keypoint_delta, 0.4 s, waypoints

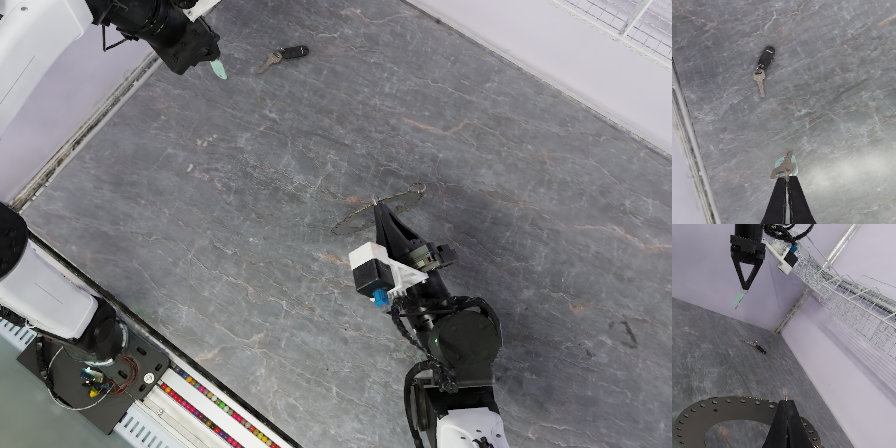R 58 585 177, -42 -2 91, 75 -57 33, 2. L -171 584 408, 32 92 24, 63 -1 -78, 1. Camera 769, 0 96 27, 100 0 0

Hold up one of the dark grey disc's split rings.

R503516497506494504491491496 L500500500498500503504500496
